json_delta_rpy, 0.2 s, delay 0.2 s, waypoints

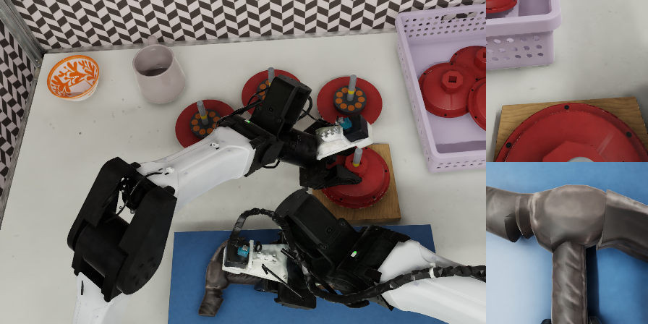R 188 47 89, 1 63 -77, 100 -2 -1, 19. L 391 -100 80, 0 -83 -55, -100 -1 2, 50. Camera -3 -6 847, 46 11 -88, 6 -99 -10

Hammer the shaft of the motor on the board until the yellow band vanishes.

{"right": {"position": {"x": 4.5, "y": 8.8, "z": 33.4}, "rotation": {"roll": 3.3, "pitch": -2.0, "yaw": 0.4}, "grip": 0.00}, "left": {"position": {"x": 1.5, "y": 25.5, "z": 3.0}, "rotation": {"roll": -1.9, "pitch": 2.9, "yaw": 1.8}, "grip": 0.54}}
